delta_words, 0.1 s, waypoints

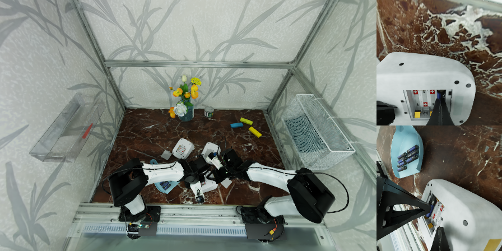R 110 830 300, -71 70 0, 59 61 53, 0. L 52 852 281, 31 95 8, -91 32 -26, 0. Camera 892, 0 78 62, 100 0 0

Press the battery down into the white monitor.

R right 10 down 13 near 3 tipnear 1 cw 1 tipright 3 L left 10 up 15 near 2 tipleft 1 open 2
